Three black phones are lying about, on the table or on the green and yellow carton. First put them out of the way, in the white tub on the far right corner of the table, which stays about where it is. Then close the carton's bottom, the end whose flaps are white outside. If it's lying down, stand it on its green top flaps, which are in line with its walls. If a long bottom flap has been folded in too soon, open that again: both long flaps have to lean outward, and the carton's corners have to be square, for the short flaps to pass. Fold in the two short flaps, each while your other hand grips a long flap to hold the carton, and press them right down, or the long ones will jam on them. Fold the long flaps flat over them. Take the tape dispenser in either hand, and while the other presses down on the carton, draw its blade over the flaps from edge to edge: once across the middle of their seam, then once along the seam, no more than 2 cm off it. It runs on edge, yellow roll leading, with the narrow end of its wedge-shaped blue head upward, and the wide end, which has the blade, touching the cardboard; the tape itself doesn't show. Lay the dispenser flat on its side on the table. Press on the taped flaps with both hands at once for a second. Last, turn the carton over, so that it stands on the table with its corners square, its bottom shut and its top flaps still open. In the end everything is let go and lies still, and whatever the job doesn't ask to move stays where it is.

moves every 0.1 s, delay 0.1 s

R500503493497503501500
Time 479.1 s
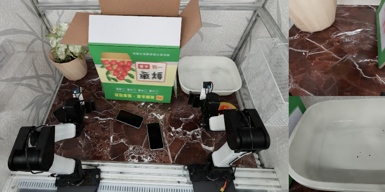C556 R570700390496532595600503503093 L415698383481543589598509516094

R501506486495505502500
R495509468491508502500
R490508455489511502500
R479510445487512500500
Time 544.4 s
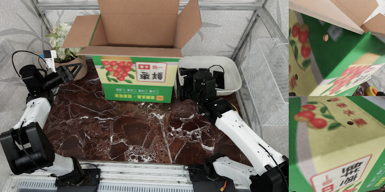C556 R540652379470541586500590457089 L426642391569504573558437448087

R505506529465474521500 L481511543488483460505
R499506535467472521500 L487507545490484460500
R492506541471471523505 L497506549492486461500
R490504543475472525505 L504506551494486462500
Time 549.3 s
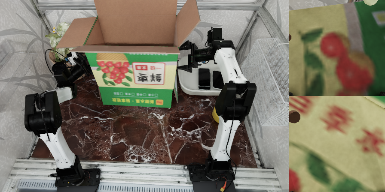C556 R537655411415545529495547412093 L435655418567490573498401488092

R456463433508484510500 L547480410511535512500
R460464433508484510500 L546482410512533511500
R465466431508485510500 L547484409511532511500
R469468431507485510500 L547486410511530511500
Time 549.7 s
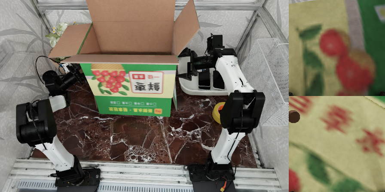C556 R534653397415545527496546411093 L432654403572490569498401488092

R474470431507486510500 L548487410510529512500
R478472433506486509500 L548487411510528512500
R484474434505487509500 L550491414509529512500
R488476435504487508500 L552494416508530511500
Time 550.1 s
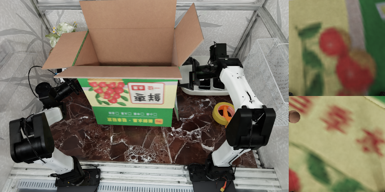C556 R534652381415545526498547412093 L432652386573490567498401487092

R494478437503489507500 L554498419507531511500
R496479439502490507500 L554499421506530511500
R499480443502491506500 L554499425506530511500
R500481446501492506500 L554500428505530511500
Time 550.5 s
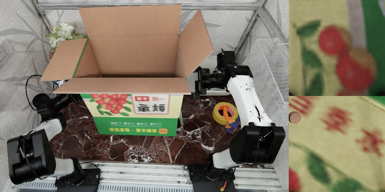C556 R539650368416548527500548412093 L437651371577490563498401486092

R501482450500493505500 L553503434504529510500
R502484452499494505500 L553506438503529510500
R501484457499495504500 L551506442503528509500
R500484460499496505500 L549506445504528509500
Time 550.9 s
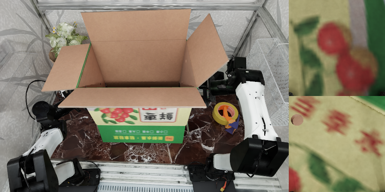C556 R545650359420553529501549413093 L444649360582490557499401485092

R496482465500496505500 L545506449504527509500
R493481469501496506500 L542504452505526508500
R488482474501496507500 L537506456506524508500
R485485477502495509500 L534509459507523508500
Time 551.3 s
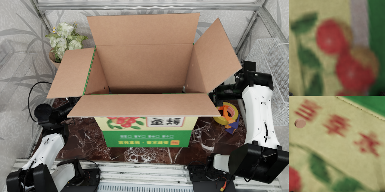C556 R551650355426559533502550413093 L450649354586492551501401483092

R480489479501495510500 L529514463506522508500
R477493480501494512500 L526519465506521507500
R475494480500494513500 L524521467506520507500
R474494480500493513500 L523520469505519506500
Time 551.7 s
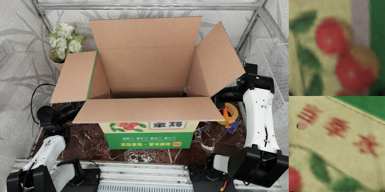C556 R553654354430562534502550414093 L452652352588492548501402483092

R473489480500493514500 L523515469505519506500
R472485480500493514500 L523512470504519506500
R472482480500493514500 L522509470504518506500
R472481480500492515500 L522507470504518506500
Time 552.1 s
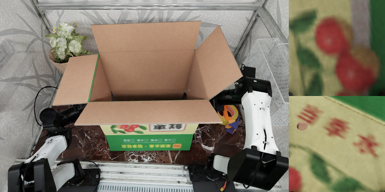C556 R554657353431563535502550413093 L453655352588492547500401483092

R471480480500492515500 L522507470504518506500
R471480481500492516500 L522507470504518506500
R471480481500492516500 L522507470504518506500
R471480480500492516500 L522507470504518506500
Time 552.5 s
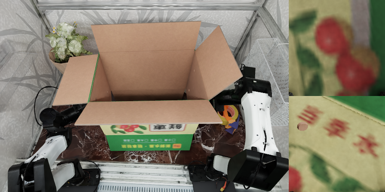C556 R554657353432564535502550413093 L453655352588492547500401483092

R471480480500492516500 L522507470504518506500
R471480480500491516500 L522507470504518506500
R471480480500491516500 L522507470504518506500
R471479480500491516500 L522507470504518506500
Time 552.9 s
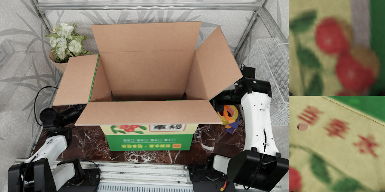C556 R554657353432564535502550413093 L453655352588492547501401483092

R471480480500491516500 L522508469504518506500
R472481480500491516500 L522508469505518506500
R472485479501491516500 L523510468505518506500
R472487478501491516500 L523511467505518506500
R474491478500492515500 L522511468505517506500
R475492478500492514500 L521511470504516505500
